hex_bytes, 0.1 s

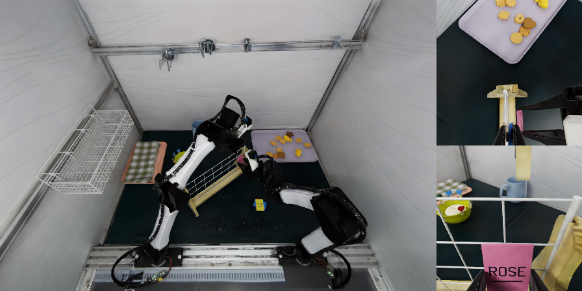R 104 736 502, -63 23 74, 76 2 65, 36. L 85 622 528, 51 77 39, 61 0 -79, 6. Camera 895, -2 77 64, 100 2 0

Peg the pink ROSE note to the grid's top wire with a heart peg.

80080080080080B7F1BC1800800800800800800FFF
